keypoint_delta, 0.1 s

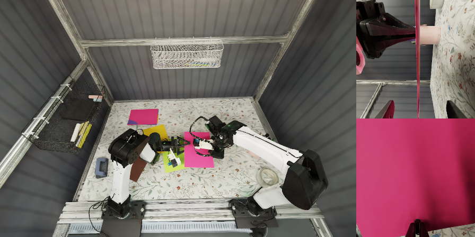R 150 700 312, -19 98 4, 21 0 98, 6. L 31 715 367, 100 1 1, -1 100 -2, 58. Camera 821, -2 79 62, 100 3 0

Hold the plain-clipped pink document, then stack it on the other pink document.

R500500500501500505499500496 L500500500500505501500496501
